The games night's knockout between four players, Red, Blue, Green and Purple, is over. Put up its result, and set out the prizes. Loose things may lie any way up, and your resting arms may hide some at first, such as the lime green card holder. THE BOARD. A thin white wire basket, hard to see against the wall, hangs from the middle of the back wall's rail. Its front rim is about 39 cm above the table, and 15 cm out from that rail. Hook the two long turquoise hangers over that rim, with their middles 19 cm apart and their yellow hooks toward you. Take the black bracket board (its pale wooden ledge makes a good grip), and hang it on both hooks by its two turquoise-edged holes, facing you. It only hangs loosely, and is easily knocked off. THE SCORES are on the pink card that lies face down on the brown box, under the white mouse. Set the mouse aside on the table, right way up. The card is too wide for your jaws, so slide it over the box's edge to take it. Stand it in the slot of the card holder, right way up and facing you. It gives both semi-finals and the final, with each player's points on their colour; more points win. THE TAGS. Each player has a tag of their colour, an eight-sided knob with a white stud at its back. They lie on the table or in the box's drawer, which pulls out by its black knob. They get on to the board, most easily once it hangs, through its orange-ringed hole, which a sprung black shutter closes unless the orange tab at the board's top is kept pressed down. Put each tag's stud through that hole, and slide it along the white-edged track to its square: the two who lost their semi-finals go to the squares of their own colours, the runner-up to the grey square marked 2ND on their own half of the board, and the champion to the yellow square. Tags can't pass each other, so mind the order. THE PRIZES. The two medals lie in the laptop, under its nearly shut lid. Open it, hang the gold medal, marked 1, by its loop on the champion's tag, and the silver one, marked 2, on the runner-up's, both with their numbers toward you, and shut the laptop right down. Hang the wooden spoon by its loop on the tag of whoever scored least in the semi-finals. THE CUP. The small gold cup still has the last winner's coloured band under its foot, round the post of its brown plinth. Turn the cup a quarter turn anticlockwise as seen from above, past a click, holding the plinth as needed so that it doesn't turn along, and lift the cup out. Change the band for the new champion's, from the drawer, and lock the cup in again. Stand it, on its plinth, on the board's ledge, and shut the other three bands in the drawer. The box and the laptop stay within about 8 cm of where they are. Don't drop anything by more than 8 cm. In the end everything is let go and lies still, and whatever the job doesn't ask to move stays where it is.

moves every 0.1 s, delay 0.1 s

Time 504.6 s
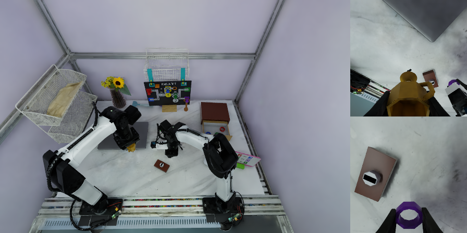C551 R499711351485599502518500598033 L445677340504600499578498563044

R545476556503538498490
R546478556503538498490
R548482555502537498490
R552490550501537498490
R556496546500538498490
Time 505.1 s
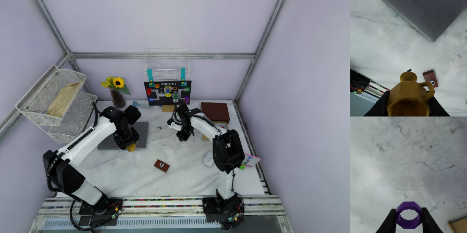C551 R519701373487598514563497578033 L445677340504600499578498563044

R562500539499538497490
R564499536499538498490
R567500532500538498490
R568501529500539498490
R568502528500538498490
